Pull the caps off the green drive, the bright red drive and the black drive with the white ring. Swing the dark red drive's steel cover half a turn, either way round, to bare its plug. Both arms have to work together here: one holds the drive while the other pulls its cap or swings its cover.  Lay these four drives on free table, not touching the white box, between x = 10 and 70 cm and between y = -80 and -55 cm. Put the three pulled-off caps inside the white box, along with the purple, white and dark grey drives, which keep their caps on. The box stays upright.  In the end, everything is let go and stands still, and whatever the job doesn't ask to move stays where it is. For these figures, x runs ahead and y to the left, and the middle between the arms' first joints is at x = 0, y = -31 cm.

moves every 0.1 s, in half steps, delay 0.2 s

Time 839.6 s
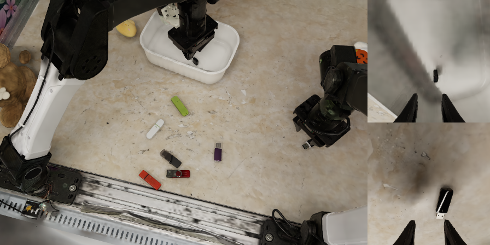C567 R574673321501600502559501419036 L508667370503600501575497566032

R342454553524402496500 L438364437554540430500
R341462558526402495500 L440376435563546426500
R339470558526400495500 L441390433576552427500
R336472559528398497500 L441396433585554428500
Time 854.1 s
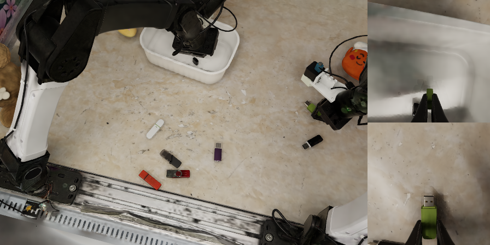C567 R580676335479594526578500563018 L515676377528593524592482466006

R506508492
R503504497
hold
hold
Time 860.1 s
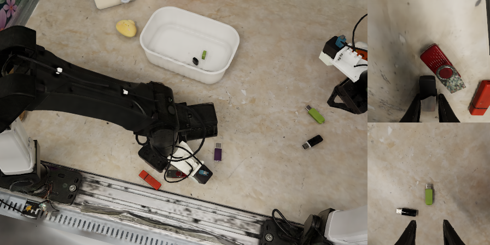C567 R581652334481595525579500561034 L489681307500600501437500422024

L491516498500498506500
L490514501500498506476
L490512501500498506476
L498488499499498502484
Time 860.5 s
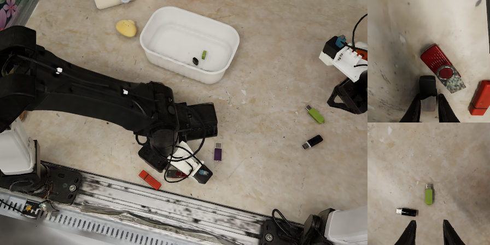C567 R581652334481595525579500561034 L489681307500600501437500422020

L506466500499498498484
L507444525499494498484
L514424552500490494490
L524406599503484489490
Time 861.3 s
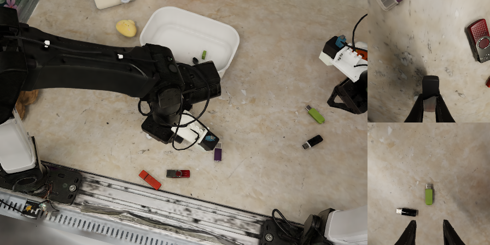C567 R581652334481595525579500561034 L491670323502600501448501415016

L512432642503484497490
L508444636502484499490
L510450634504484499490
L507470630502482499490
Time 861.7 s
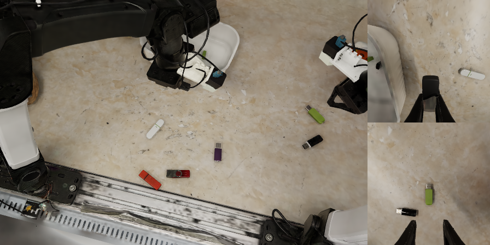C567 R581652334481595525579500561034 L495659345507600505459507409016

L507490630501482502490
L505538614497484505490
L505576598494486508490
L500600558490492511490
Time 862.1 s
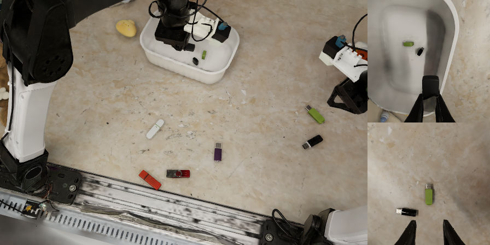C567 R581652334481595525579500561034 L497655369507599507471509405016

L503602534492496508490
L505570519
L511540518503500497490
L510514516505500497490
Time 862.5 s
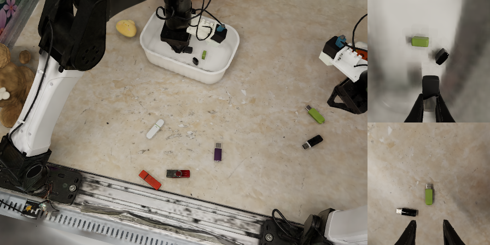C567 R581652334481595525579500561034 L497674380499600499477499403016

L508504514
L505502511
L505498511
L505498511
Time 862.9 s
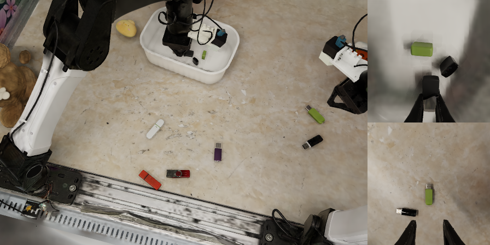C567 R581652334481595525579500561034 L497678380499600500477500403016

L503498510
L503496510
L503494510
L502494508
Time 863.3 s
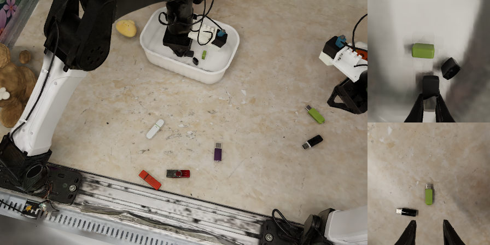C567 R581652334481595525579500561034 L498678381499600500477500403016

L502494506
hold
hold
hold
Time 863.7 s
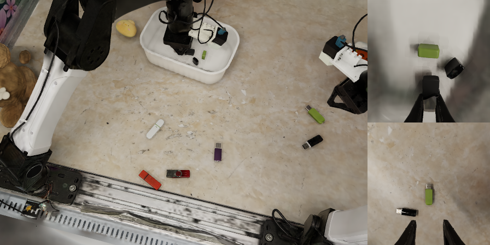C567 R581652334481595525579500561034 L498678382500600501477501403016

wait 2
L498498499500502500516
L498494499500500500516
R482504492498494499500 L498482499500500500524
R465506484498490499500 L498470499500500500511
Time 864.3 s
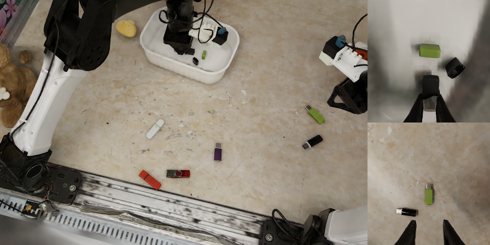C567 R581652334481595525579500561034 L498677382500600501477502403024

R425514464496476499500 L496432493504492493506
R386522443493464498500 L492400486507484488500
R359526427493456496500 L483370465510462475500
R352524425494454493500 L479342452515440461500
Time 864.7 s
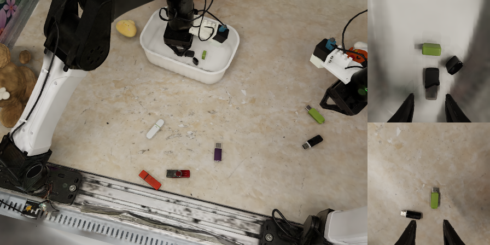C567 R577653333480595523577500564034 L498676382501600502477502403041

R355528426496456493500 L477336434512414443500
R359530427496460493500 L484344432512396427500
R362532428497462490500 L489366426501386415500
R362532430499464490500 L494380427492382407500
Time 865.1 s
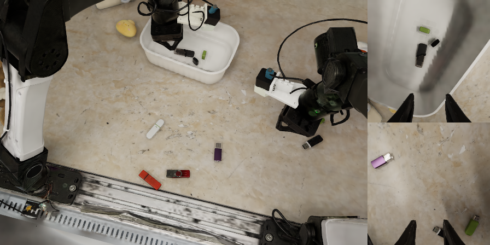C567 R551657321475596513554502584034 L493658374510599507499508400041

R363532432502464491500 L498390428480384400500
R366534436502466493500 L498394428472388394500
R373540440502470491500 L497396426461398388500
R376540445502472491500 L496396422453406384500
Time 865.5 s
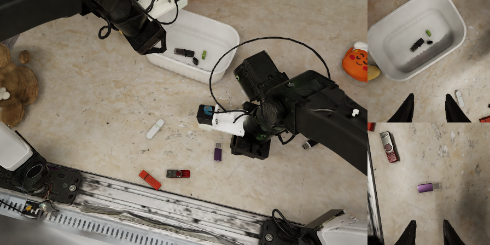C567 R525661307475597505526502597034 L486642359537591521553498415041

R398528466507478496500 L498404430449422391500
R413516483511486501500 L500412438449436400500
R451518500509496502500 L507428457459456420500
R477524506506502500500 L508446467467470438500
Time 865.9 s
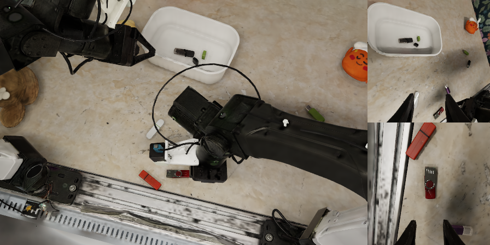C567 R503668294480598497502504600034 L482629344566568532574447459041

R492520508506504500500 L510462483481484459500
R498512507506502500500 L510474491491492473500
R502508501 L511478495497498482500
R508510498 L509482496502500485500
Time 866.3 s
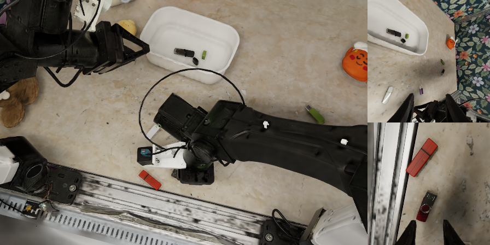C567 R498670295478598499500501600034 L482623340576556534563425482041

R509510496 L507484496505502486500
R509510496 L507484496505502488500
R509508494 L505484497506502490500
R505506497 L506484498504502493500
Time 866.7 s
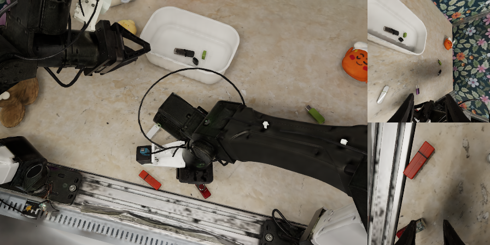C567 R498671295478597500501500600034 L483622339577554534561422484041

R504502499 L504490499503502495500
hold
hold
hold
